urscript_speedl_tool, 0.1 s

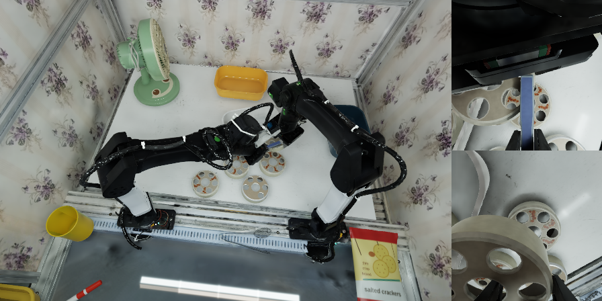R 197 739 454, 1 100 -1, 65 -1 -76, 40. L 133 718 411, 69 65 32, 42 -1 -91, 10. Camera 894, 0 87 49, 100 0 0

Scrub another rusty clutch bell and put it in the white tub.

speedl(in_tool([0.000, 0.000, 0.000, 0.00, 0.00, 0.00]), a=5) # right
rq_move(255) # right
speedl(in_tool([-0.032, -0.035, -0.095, 0.09, 0.09, -0.06]), a=5) # left
rq_move(255) # left
